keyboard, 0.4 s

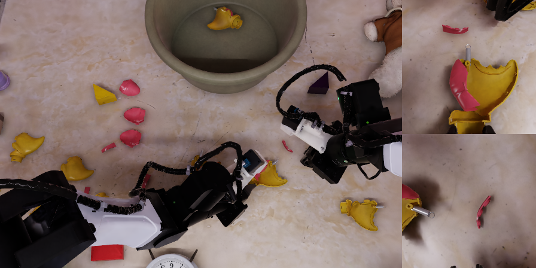R 181 811 287, -39 90 18, 56 7 83, 16. L 55 820 239, 63 64 44, 58 -1 -82, 22. Camera 850, -4 92 39, 100 4 0

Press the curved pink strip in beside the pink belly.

R> x1 L> d1 r1 x6
